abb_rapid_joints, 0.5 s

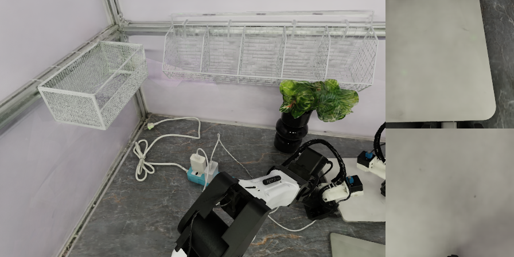R joints 5 129 102 -45 0 -47, 503 -264 36, 30 2 -95, 74 -63 22, 0. L joints -36 145 110 -15 32 33, 439 -128 14, 11 -75 -65, -99 -16 1, 31. Camera 56 132 640, 69 23 -68, 24 -97 -7
T_ROB_R: MoveAbsJ [4.9,128.8,101.9,-45.5,0.2,-46.8], vmax, fine, tool0;
T_ROB_R: g_MoveTo 0.0;
T_ROB_L: MoveAbsJ [-36.3,145.0,109.8,-15.1,31.6,33.0], vmax, fine, tool0;
T_ROB_L: g_MoveTo 31.3;

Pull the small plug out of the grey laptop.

T_ROB_R: MoveAbsJ [4.9,129.2,100.4,-44.5,0.1,-46.7], vmax, fine, tool0;
T_ROB_L: MoveAbsJ [-36.9,146.2,110.6,-14.3,29.7,31.6], vmax, fine, tool0;
T_ROB_L: g_MoveTo 30.3;
